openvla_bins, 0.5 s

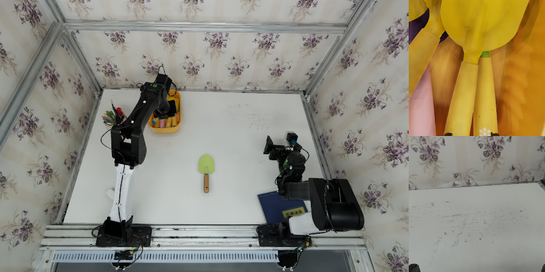R 320 15 941, 4 -75 66, 100 8 3, 89. L -168 -93 1054, 11 31 94, 97 -22 -4, 26. Camera 940, 2 -51 -86

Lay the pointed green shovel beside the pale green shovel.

128 128 128 128 128 128 255 130 131 140 129 128 128 74
